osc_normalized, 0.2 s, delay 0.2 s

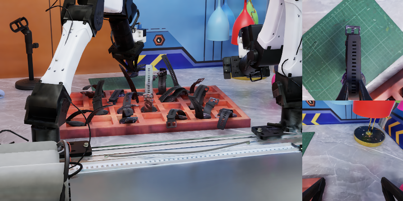R 374 -317 82, 91 -15 -40, -14 -99 4, 96. L 504 16 77, 34 -28 -90, -66 -75 -2, 19. Camera -1071 299 471, 93 -21 -30, -22 -98 0

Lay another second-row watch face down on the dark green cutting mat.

[0.000, 0.000, 0.000, 0.000, 0.000, 0.000, -1.00, 0.001, 0.004, -0.046, 0.014, 0.006, 0.001, 0.70]
